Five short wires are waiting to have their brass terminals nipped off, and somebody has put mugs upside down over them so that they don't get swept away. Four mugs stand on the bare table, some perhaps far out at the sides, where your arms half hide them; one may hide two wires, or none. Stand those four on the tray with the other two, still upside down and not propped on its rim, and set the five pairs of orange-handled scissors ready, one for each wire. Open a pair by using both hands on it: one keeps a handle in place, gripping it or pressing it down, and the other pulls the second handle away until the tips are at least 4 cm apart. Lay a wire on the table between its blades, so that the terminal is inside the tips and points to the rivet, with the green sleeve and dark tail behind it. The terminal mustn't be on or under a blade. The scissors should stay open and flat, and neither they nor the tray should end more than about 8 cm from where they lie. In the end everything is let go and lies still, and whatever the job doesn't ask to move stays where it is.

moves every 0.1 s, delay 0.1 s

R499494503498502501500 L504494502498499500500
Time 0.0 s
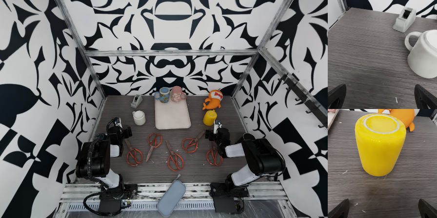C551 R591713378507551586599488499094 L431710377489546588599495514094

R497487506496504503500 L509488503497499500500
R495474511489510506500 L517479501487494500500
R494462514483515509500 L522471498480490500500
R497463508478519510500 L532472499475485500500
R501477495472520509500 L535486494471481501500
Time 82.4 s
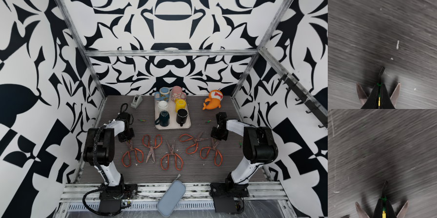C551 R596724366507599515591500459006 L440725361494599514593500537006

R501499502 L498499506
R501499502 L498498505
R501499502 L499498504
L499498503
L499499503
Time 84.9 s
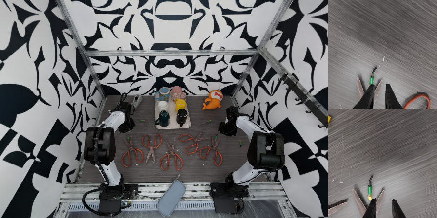C551 R613710365507598519594500466023 L444710376489598517578498562018

R562511468497486500500 L526511523489435502500
R553509473499490500500 L524507524490439504500
R535508481499495501500 L522502526493451504500
R523509487499499502500 L520501523494461503500
R509507494 L515502517497476502500
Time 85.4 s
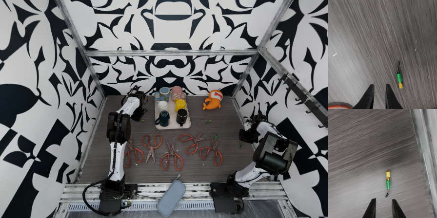C551 R636713355507599516595498469023 L456714398484599505524499597018

R503504498 L512502515499487501500
L506502501497494501500
L503501494496497501500
L501502486494498502500
L501502486495498502500
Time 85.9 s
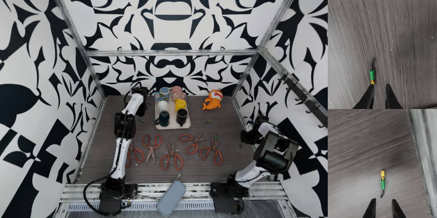C551 R637714354506599516595499470023 L459714405484599506515496599018

L501502488495498501500
L501502489495499501500
L501502490496499501500
R499501499 L501502493497500501500
R499501499 L501502496
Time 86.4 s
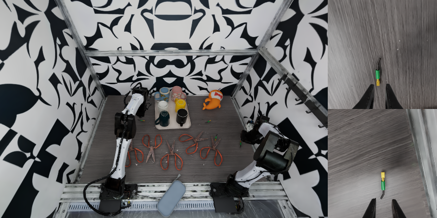C551 R637713355505598517596500470023 L459714403484599503513499599018

R499501498 L500502497
R499501498 L499502499
R499501499 L499502499
R499501499
R499501499
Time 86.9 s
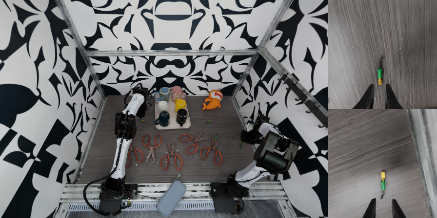C551 R637713355505598517596500470023 L459714402483599502513501599018

R499501499
R499501499
R499501499
R499506499 L500505501
R499512499 L501510501
R500521499 L502519501
R501527501 L504523504
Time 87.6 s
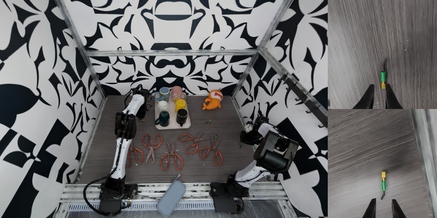C551 R636716354504599515596500471023 L459717400483598499513503599018

R502522504 L505519506504501499500
R504516506 L505512510505501499500
R505507508503500498500 L505506511505500499500
R505504507503500498500 L505507510505500498500
R503502505 L505507509504500498500
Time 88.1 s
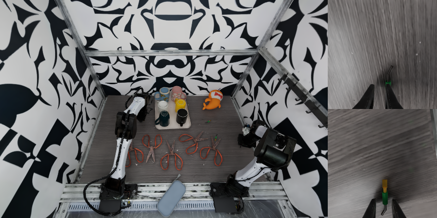C551 R636724353504599514596501471023 L459723399481598498514505599018

R502502503 L505507508504500498500
R501501502 L504507508504500497500
L504507508503500497500
L505507508503500497500
L505507508503500497500
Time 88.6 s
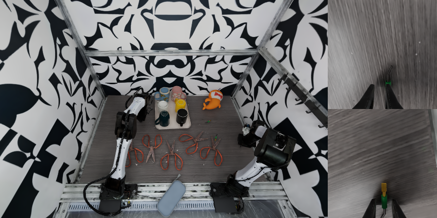C551 R636724354504599516596500471023 L459723399481598499514504599018

L505507509503500497500
L505507509503500497500
L505507509503500497500
L505507509504500497500
L505506508503500497500
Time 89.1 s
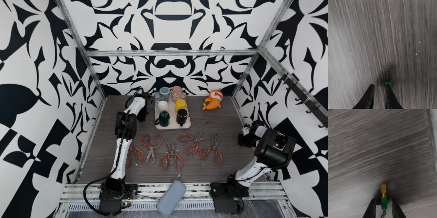C551 R637724354505599516596500471023 L459723399481598499514503599018

L504506505
L504506505
L503506503
L502506500
L501506497
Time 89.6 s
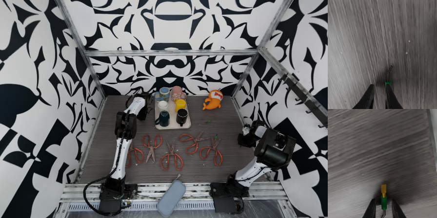C551 R637724354505599516596500471023 L459723402482598503514499599018

L501505496
L501505496
L500505496
L500505496
L501505497
L501505496
L501505496
R500500500500500500476 L501500496
R500500500500500500476 L501494496
R500500500500500500492 L501480496
R500500500500500500495 L501467497
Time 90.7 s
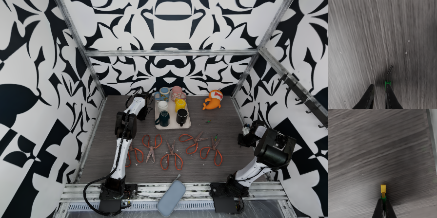C551 R637724354505599516596500471006 L460723402483598504514499599018

R500500500500500500495 L499456493497500500500
R500500500500500500495 L495447485495500502500
R500491500 L494452485496500503500
R500482499 L494462486496500503500
R496465499499498500495 L493476486496500503500
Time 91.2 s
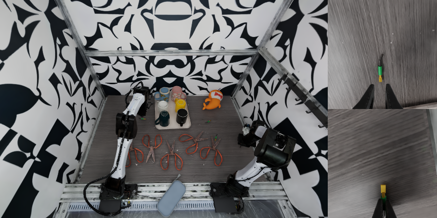C551 R636724354505599516596500471006 L462711405486599506514496599018

R494448500 L493483486495500503500
R482449508502477498495 L493484486496500503500
R469461513503458498495 L494484488497500503500
R456480512502441499495 L494482489498500503500
R451490510500434500495 L494482489498500503500
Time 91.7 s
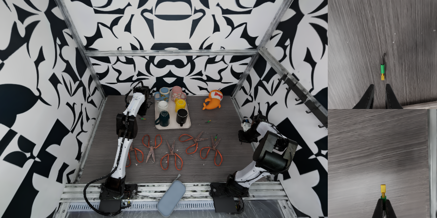C551 R629713356500599515600500500006 L462712404485599503514499599018

R453491511502435500495 L494483491
R454492512503437500495 L495483494
R455492513503439501495 L496484498
R456493514502441501495 L497486500
R456495514501441501495 L498488501
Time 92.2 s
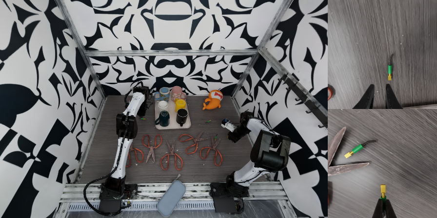C551 R612713360490599512576500565006 L461710401483599500514503599018

R456496511501441501495 L499491501
R456495509500441502495 L500495501
R457495508500442502495
R457495509499442502495 L500503500
R457495508499442502495 L500503500
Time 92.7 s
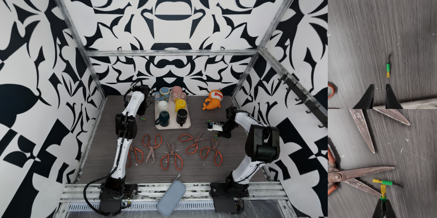C551 R593714365485599501507500600006 L460707401483598502514500599018

R458498512500447502495 L500503500
R459500515502451501495 L501502501
R468510514502468501495 L501502501
R476519512502483501495 L501502501
R488521505500493501495
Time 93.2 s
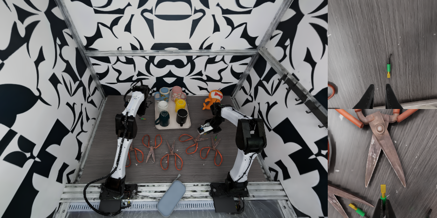C551 R578718371485599495455498589006 L460707401483598502514501599018

R495519502499498501495 L500502501
R498514495497499500495
R498509492496499500495
R498505492497499500495
R498502494
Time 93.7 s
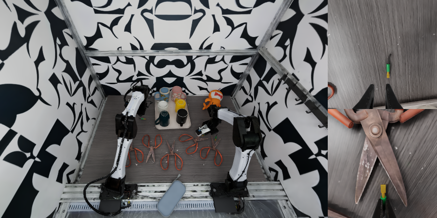C551 R577724372485599494455498589006 L460707401483598502514500599018

R498501494
R498500495
R498500495
R498500495
R498500495
R499500495
R499500495
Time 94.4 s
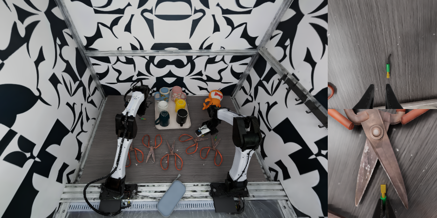C551 R577724371485599494454499589006 L460707401483598502514500599018

R500500496
R500500497
hold
hold
hold
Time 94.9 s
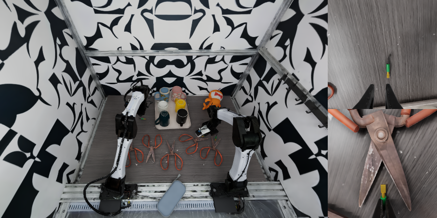C551 R577724370485599492454500589006 L460707401483598502514500599018

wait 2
R500500500500500501522 L501501500499508499506
R500500500500500501522 L501502501499516498506
R500493500500500500516 L501501502499527497500
R500486500 L503495505501535495500
R500470501 L504490509503544493500
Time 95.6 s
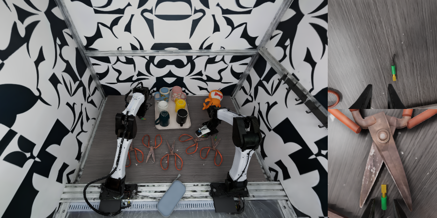C551 R577724369485598491454501589026 L460712399484599499533506594024

R500455504 L503490512503551492500
R509454521501502500500 L502493513503556492500
R517459534500504500500 L503496512502558492500
R525475546498507500500 L504497510502560492500
R531496548494509500500 L505496510502561491500
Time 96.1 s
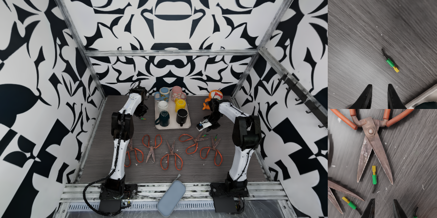C551 R579710380485599493456499590026 L460712400495600504582502557024

R529507542494508500500 L505494509502561491500
R523505538496507500500 L505494508502561491500
R516498532501505500500 L505496509505561493500
R511495529504503500500 L505503506506562494500
R508495516503502500500 L505510503507561495500
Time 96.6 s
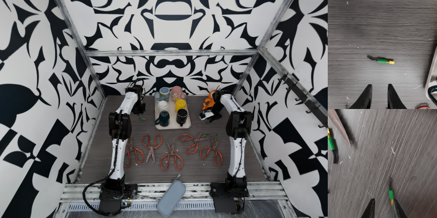C551 R587715398484598492463501593026 L459709402506600506599494490024

R506496508 L505510505511561495500
R505497502 L505503508515560494500
R505496503 L506494513519560492500
R505497504 L507487517522560491500
R505497504 L507486517522560491500
